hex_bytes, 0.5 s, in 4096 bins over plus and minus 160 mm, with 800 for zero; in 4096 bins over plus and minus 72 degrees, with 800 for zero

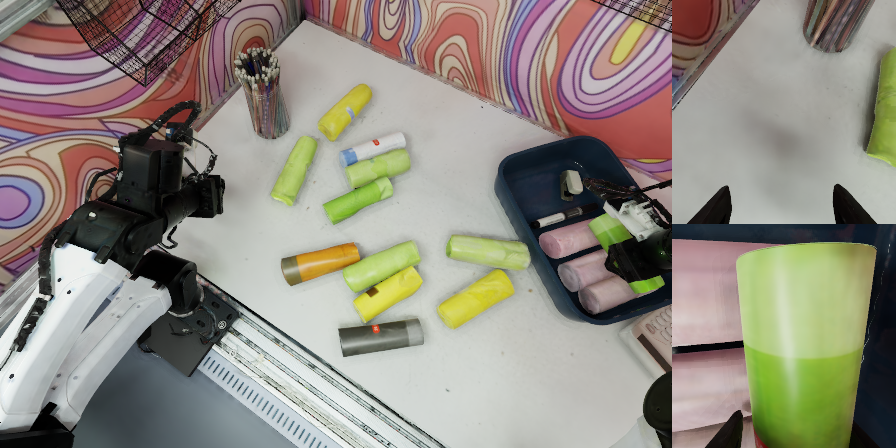R 517 629 193, 13 98 13, 94 -17 29, 58. L -246 585 324, 5 73 68, 100 -1 -6, 60. Camera 699, -1 92 39, 100 1 0

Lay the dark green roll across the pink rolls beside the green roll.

81682B6E78008008005E9800800800800800800583
